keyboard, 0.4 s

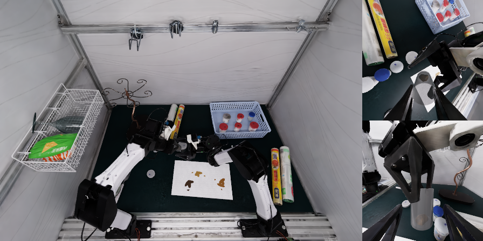R -25 764 425, -99 -10 -7, -6 -6 100, 77. L -43 735 418, 56 75 34, 79 -36 -50, 38. Camera 905, -1 78 62, 100 1 0

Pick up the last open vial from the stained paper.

R> a1 f1 x1 L> x11
